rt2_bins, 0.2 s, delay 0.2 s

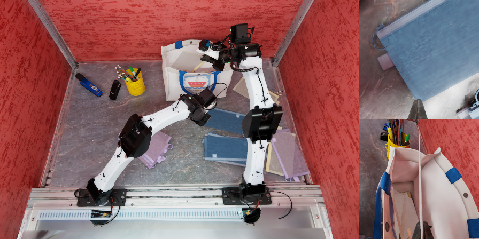R 514 -131 283, 40 73 -56, 90 -21 37, 3. L 354 -129 42, 25 -24 -94, -70 -71 -1, 0. Camera -142 -30 982, 47 0 -88, -1 -100 -1

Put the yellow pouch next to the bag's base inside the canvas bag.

0 129 130 124 124 130 128 255 128 128 128 128 128 128 255
